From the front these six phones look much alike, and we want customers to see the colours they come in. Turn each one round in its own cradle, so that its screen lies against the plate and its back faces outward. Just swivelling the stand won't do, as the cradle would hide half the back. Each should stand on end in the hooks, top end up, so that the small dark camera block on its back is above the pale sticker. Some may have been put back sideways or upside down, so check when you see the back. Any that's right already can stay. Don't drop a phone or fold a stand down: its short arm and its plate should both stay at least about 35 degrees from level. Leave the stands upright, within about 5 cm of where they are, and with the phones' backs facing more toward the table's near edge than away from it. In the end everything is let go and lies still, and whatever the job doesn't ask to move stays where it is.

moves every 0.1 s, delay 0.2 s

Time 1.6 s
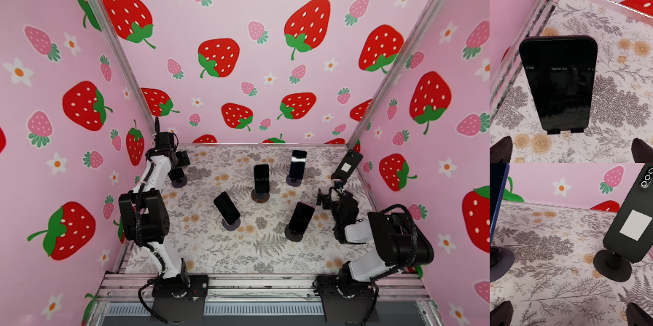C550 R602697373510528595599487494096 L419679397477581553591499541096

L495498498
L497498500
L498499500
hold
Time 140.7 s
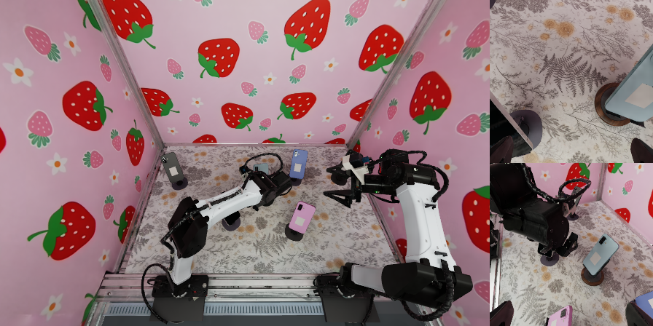C550 R568633342411535531534502594095 L503678357472578555585494552094

L473501470493489500500
L476501474493491501500
L478501476493492502500
L477502477493493502500
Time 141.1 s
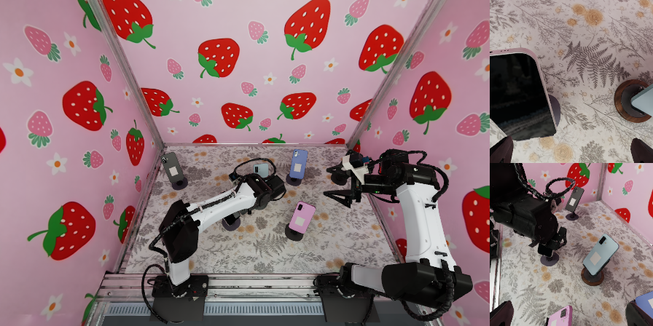C550 R568633342411535531534502594095 L497679350470583548578492562094

L478501479494494503500
L479500480495495503500
L480500482495495503500
L480500483495495504500
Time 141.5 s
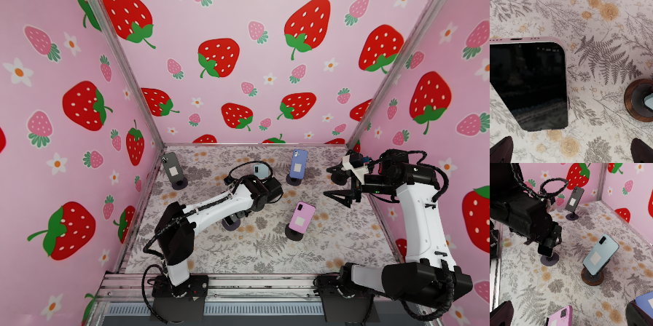C550 R568633342411535531534502594095 L495679346470585544574492567094

L480500483495496504500
L480500484495496504500
L481499486495497504500
L484498488496498505500
